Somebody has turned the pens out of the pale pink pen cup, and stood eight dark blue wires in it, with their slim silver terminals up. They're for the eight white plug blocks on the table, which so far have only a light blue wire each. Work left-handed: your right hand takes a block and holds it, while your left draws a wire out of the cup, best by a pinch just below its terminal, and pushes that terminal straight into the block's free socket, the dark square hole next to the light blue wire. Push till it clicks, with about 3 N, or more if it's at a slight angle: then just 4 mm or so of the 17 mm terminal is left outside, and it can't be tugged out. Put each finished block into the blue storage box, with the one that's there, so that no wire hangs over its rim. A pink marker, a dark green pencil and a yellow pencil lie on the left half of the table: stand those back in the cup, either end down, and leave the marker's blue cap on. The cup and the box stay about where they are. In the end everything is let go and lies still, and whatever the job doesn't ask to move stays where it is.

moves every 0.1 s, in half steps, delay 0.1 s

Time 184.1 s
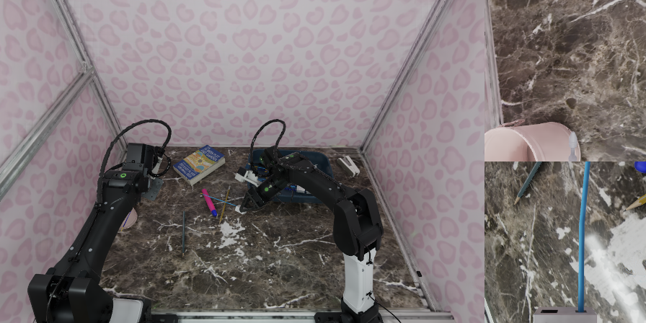C548 R503689364433569473542565563024 L426669373477579557588542477001

R499494502 L625502514531600515499
L626494522539600515499
L626490522541600514499
L629486522542602513499
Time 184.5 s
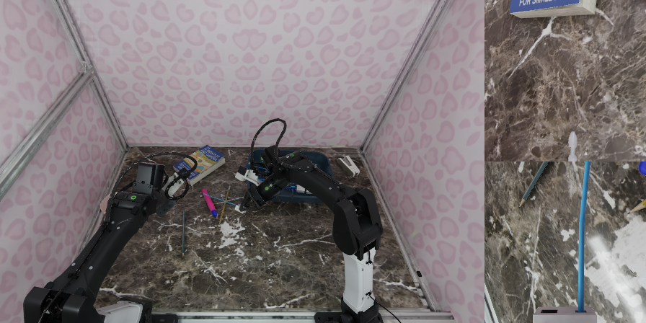C548 R503688364432568473541566563024 L441678371498576565565550443001

L630484520544602514499
L633484515544604514499
L636486512542606513499
L637490510541606511499
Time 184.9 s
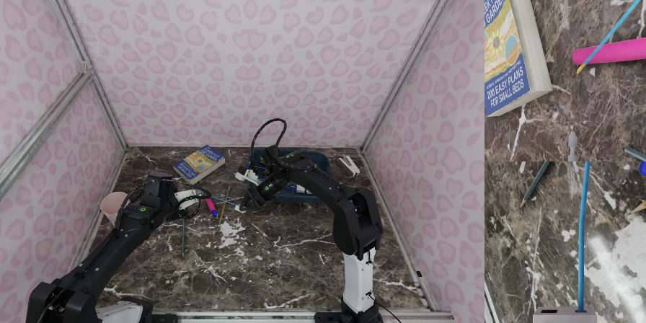C548 R503688364432568473541566563024 L456683371522570568529562427001

L635496506538604512499
L634500501535596510499
L630498498533586506499
L621494501529566501499
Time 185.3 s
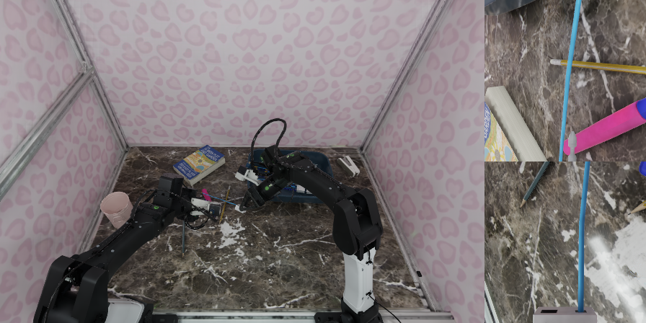C548 R503688364432568473541566563024 L472690372545567559489570430001

L612486507525548496499
L588468507521530490499
L565456509519520487499
L544448511518512485499
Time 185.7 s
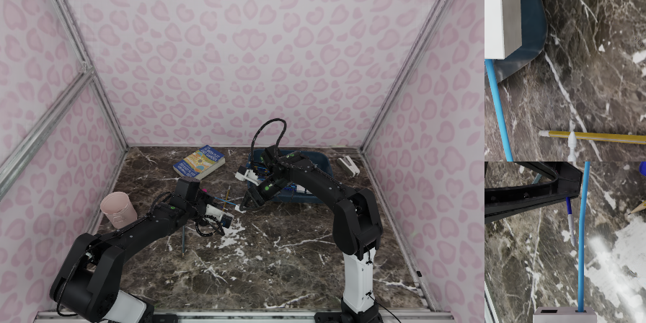C548 R503688364432568473541566563024 L484696371553567552471572437001

L534450511515510486499
L531454507511510488499
L530458506508510489499
L529458503508508489499
